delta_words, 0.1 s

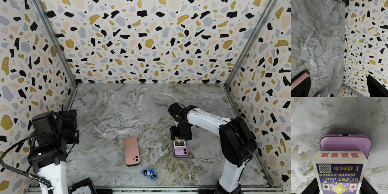R 199 840 413, 1 100 -5, 100 -1 0, 60. L -292 596 371, 0 57 82, -1 -82 57, 88. Camera 889, 1 76 65, 100 -1 0

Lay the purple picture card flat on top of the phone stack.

R right 6 up 4 tipaway 2 close 11 L tipaway 0 open 1
